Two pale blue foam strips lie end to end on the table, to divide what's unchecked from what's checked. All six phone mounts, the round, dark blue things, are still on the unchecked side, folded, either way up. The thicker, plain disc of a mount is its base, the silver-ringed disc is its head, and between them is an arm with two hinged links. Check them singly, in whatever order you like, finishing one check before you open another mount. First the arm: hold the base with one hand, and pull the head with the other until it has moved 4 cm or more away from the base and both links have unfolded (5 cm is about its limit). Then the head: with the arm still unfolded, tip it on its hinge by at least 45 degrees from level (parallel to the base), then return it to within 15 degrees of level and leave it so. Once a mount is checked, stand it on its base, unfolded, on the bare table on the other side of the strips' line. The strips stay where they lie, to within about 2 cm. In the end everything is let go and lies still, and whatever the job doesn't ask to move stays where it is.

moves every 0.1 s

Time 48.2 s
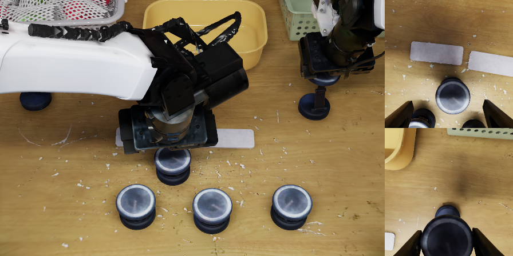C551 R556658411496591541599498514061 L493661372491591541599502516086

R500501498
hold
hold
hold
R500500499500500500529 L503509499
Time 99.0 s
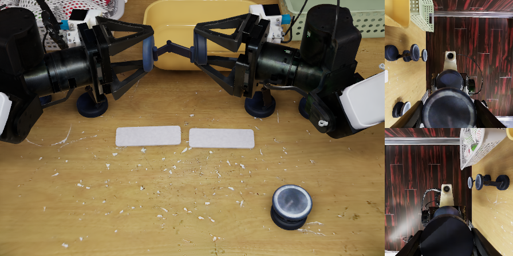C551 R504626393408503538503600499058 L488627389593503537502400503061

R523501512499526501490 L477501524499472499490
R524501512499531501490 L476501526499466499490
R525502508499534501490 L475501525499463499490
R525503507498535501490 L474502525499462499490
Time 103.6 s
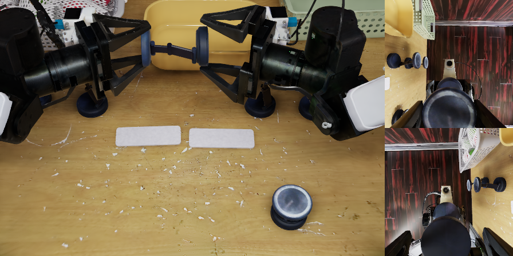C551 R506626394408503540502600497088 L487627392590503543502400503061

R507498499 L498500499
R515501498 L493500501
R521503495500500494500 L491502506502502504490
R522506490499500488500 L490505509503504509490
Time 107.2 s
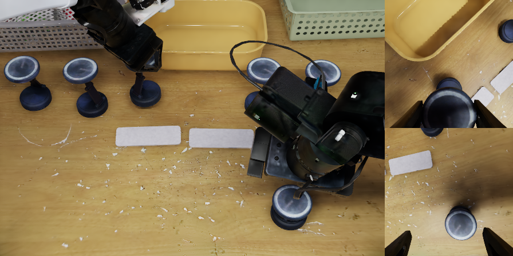C551 R536656357494591540598513484088 L482655411531590532572499431061

R517506493500504488500 L493519490496500505490
R516507492500503487500 L494519491496500505490
R516508492500502486500 L494519490496500505490
R516507493500502486500 L494519490496500505490
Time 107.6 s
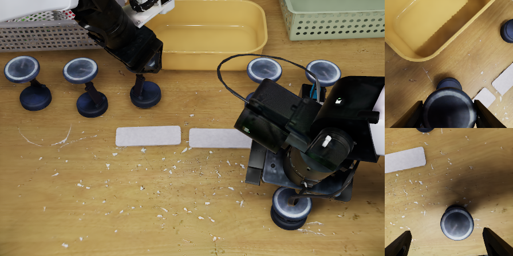C551 R536659356501592540598506483088 L482656411531589532572500431061

R516504494501502488500 L493518489495500505490
R516501496501502490500 L494517489495501505490
R516499497501502492500 L494516490495501505490
R515499497501501493500 L494515490495500504490
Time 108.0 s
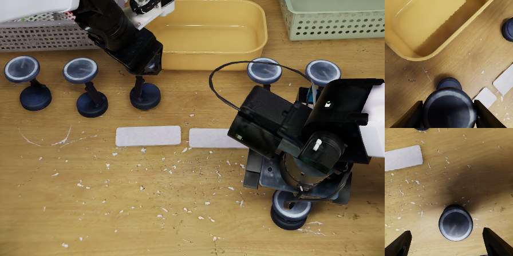C551 R536659355504592540598504482088 L481657411531590532572500431061

R515499497501501493500 L494514490496500504490
R515499497501501493500 L494513490496500504490
R513500496500500493500 L495510492497500503490
R510500497500500495500 L498505495498500502490
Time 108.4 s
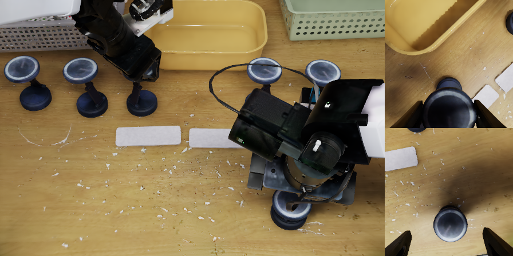C551 R539659355508591541598500481088 L480660410529591530572500431061

R506500498 L498503496
R503500499 L498503496
L498503496
L498503496
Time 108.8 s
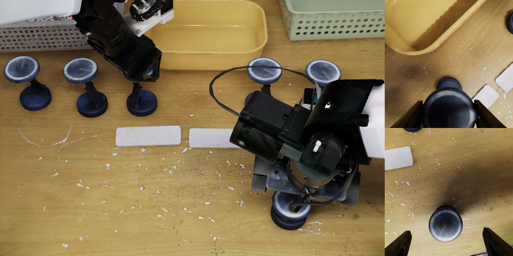C551 R540659355510591541598497481088 L480660410528591530572500431061

L498503496
L498503496
L498503496
L498503497
L498503497
R498509499 L498502497498500501528
R497518498 L498502497498500501528
R498527497 L498502497498500501525
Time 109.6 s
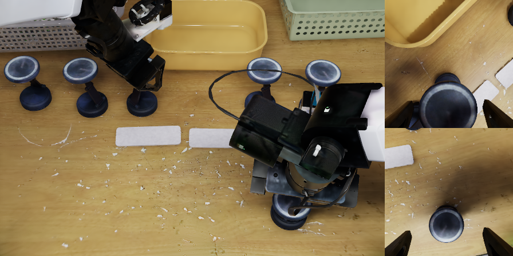C551 R540661354510591541598497482088 L479662407526593526572499431086

R499532497 L502496504
R498531499 L504494508504500498500
R496530501 L505494509504500498500
R495523502 L505494509504500498500
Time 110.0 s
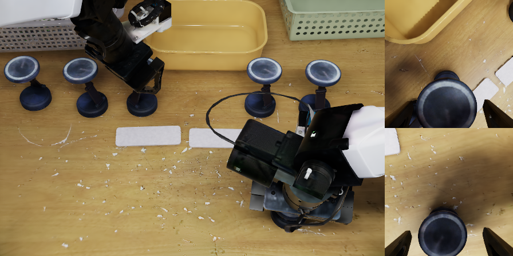C551 R540671353512591540598495482088 L479662407526593526572499431086

R495517502 L504494508504500498500
R496510502 L503494507503500498500
R498508501 L503495505
R501507499 L502496504
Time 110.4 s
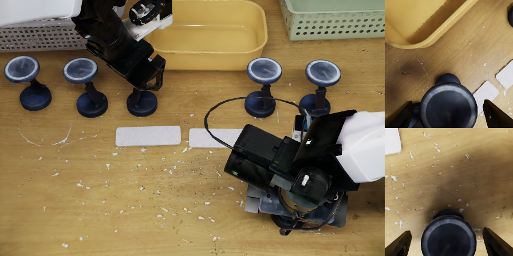C551 R539673354509591541598498481088 L480661408527592528572500431086

R502506499 L501497503
R503506498499500499460 L501498501
R503506498499500499460
R503506498499500498460
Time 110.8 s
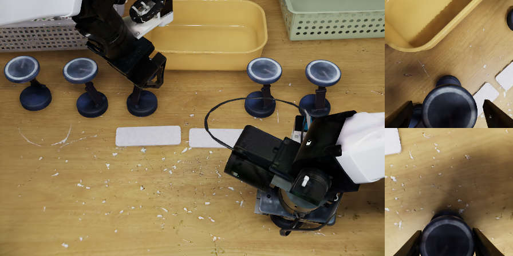C551 R539673354510591541598498481061 L480660409528592529572500431086

R502505498499500499460
R502505498499500499460
R502505498499500500460
R501498499499500505490 L500495499
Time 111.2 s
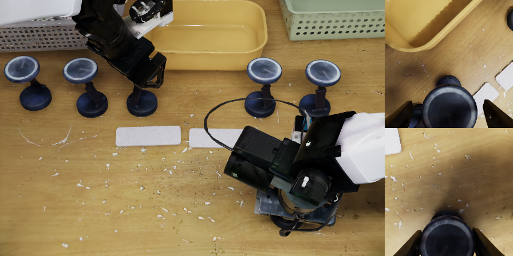C551 R539673354509590542598498481061 L480660409528592529572500431086

R499491500500499511490 L500489499
R494480505500498518490 L499485498
R488469510500497523490 L498483496
R481463516501495525490 L498483493496498496500
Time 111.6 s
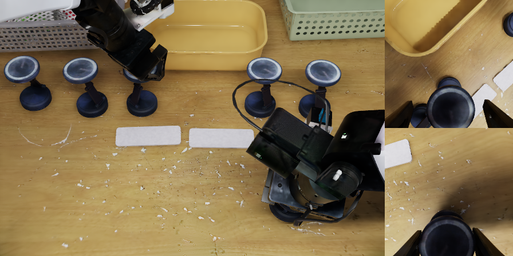C551 R539667356495590543597515480061 L481657410528591529572500431086

R477463518502493526490 L498481492494496491500
R471462521503492527490 L499479490492494484500
R466459524504492529490 L498475491491491479500
R461455527505491530490 L499471491491489476500
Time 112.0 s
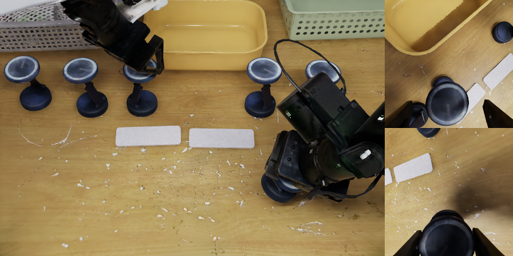C551 R536661361475588541591536480061 L480653410538589526575487435086

R459452529507491532490 L501472488490489475500
R457450531508491533490 L503476486489490474500
R457449532509491534490 L504478486488490474500
R457447533510491534490 L504478486489490473500
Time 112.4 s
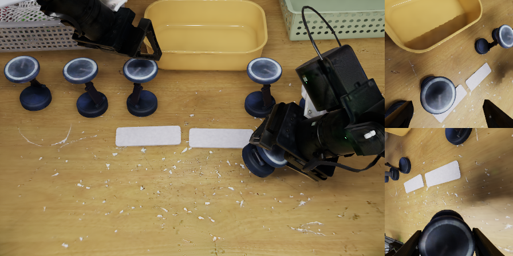C551 R530655368454579541580557480061 L480648407554581522576464446086

R457444535511492535490 L504475487490490473500
R456441536512492536490 L504473487490490473500
R457439536513493536490 L505471488491490472500
R457436537513493537490 L505473488491490472500
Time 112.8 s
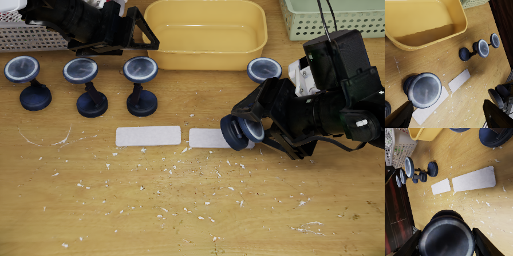C551 R521649376435564541563576482061 L481643404569569522570442459086

R458435536514493537490 L504474487491490472500
R460434536514493537490 L504473488491490472500
R469440527514494529490 L503476492494493479500
R470438527515495529490 L503475492495494479500
